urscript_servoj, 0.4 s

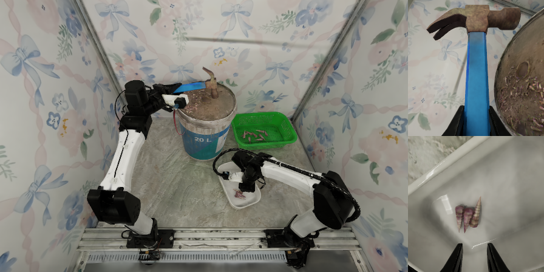R joints 40 90 61 -57 -2 -38, 211 -122 79, 2 5 -100, 98 -20 1, 28. L joints -3 89 97 -9 40 75, 449 171 479, 72 -69 -2, -20 -19 -96, 25. Camera -119 78 884, 63 -1 -78, 0 -100 1
servoj([0.7009, 1.5777, 1.0677, -1.0009, -0.0281, -0.6683]) # right
rq_move(177) # right
servoj([-0.0583, 1.5496, 1.6940, -0.1532, 0.6925, 1.3014]) # left
rq_move(187) # left

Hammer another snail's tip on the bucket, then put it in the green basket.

servoj([0.6597, 1.5700, 0.9116, -0.7971, -0.0640, -0.4899]) # right
rq_move(179) # right
rq_move(255) # left
